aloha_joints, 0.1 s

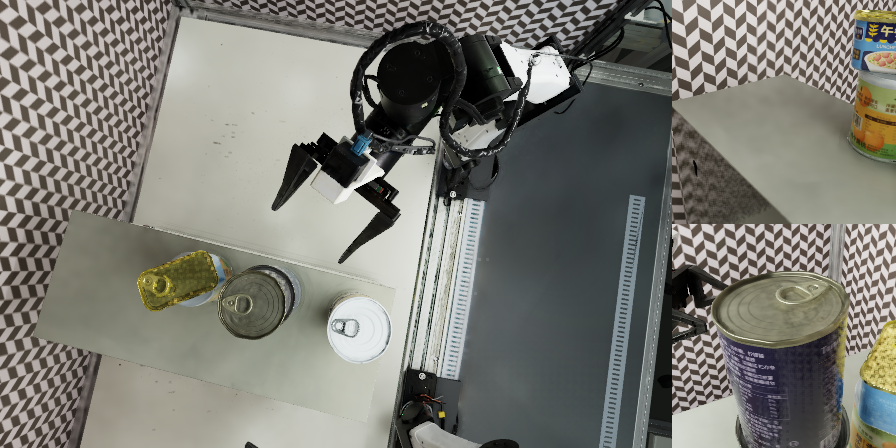R joints 34 87 128 -50 -27 -4, 269 -34 555, 47 87 -14, 88 -48 -1, 89. L joints 27 67 72 -4 70 -1, 333 301 443, 74 -67 -1, -67 -74 2, 94. Camera 232 4 1038, 3 -9 -100, -98 -18 -1
[0.475, 1.168, 1.258, -0.078, 1.218, -0.017, 0.99, 0.596, 1.510, 2.231, -0.868, -0.474, -0.065, 0.94]

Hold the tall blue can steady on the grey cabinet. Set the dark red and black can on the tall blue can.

done
